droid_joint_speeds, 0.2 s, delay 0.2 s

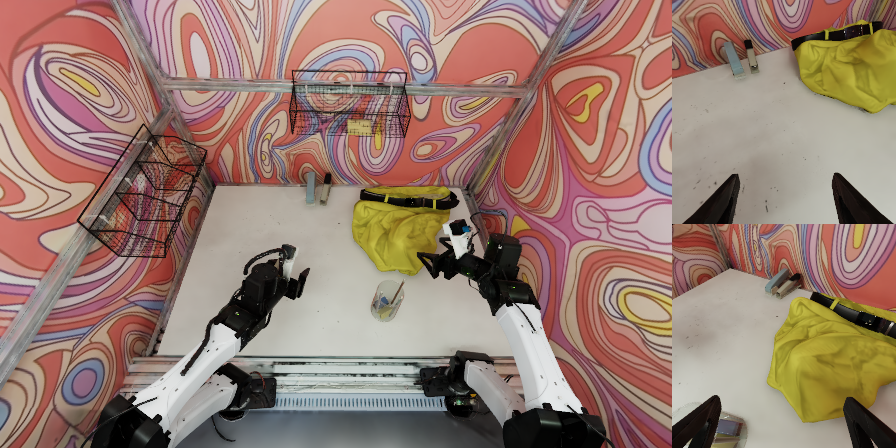R joints -9 53 45 -26 -39 -16, 297 -247 240, 75 51 -42, 52 -85 -11, 92. L joints -30 55 31 -2 -3 1, 293 142 177, 79 -41 -45, -48 -88 -3, 69. Camera -97 57 899, 60 -5 -80, -6 -100 1

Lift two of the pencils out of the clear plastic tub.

[-0.01, -0.05, 0.13, -0.84, -0.26, -1.00, 0.00, -0.79, 0.08, 0.13, 0.07, 0.00, -0.05, 0.41]
